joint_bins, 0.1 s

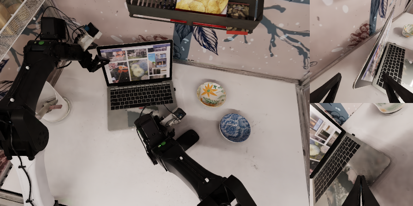R joints 50 127 83 -7 36 71, 424 26 35, 76 -1 -65, -39 -80 -45, 0. L joints 12 136 129 -45 38 40, 592 314 169, 59 -50 -63, -67 -74 -3, 87. Camera 148 0 758, 42 9 -90, 21 -98 0

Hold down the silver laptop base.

128 128 128 128 128 128 1 127 130 130 129 127 127 255
